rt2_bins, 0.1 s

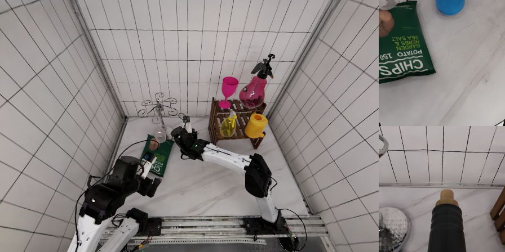R 427 78 236, 93 -2 -35, -1 -100 4, 29. L 147 239 269, 58 -27 -77, -49 -87 -6, 93. Camera -117 84 894, 65 -2 -76, -1 -100 2

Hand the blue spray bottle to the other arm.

0 128 128 131 128 128 128 255 128 128 128 128 128 128 1
